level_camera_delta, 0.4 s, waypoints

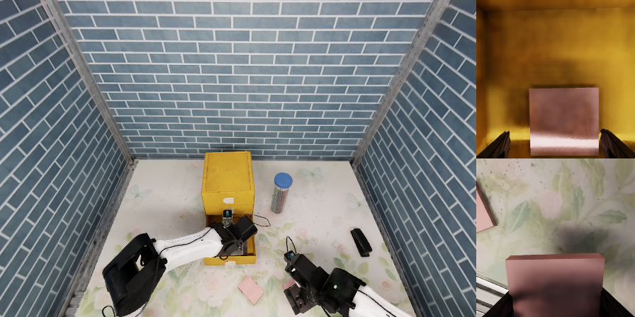R 191 804 186, -10 97 22, 89 -1 45, 74. L -39 842 351, -4 92 39, 100 3 4, 86. Camera 888, 0 73 68, 100 0 0

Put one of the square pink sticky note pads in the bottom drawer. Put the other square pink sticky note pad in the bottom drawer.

R491495509502503501489 L489431475514506498507
